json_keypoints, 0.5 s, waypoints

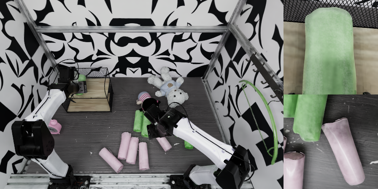R 206 -144 158, 27 3 -96, 17 -98 2, 69. L 480 315 196, 68 8 -73, 12 -99 0, 65. Camera -127 -44 899, 62 -2 -79, -1 -100 2
{"right": {"points": [173.8, -147.5, 273.6, 198.6, -99.8, 157.3, 214.1, -187.9, 158.9]}, "left": {"points": [398.2, 306.0, 283.1, 484.7, 273.0, 195.6, 474.9, 357.7, 195.5]}}

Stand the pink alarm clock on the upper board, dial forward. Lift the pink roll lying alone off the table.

{"right": {"points": [153.7, -80.8, 265.9, 162.9, -33.1, 147.3, 193.1, -118.0, 149.8]}, "left": {"points": [370.4, 307.4, 335.6, 455.2, 275.5, 245.9, 444.1, 360.8, 246.3]}}
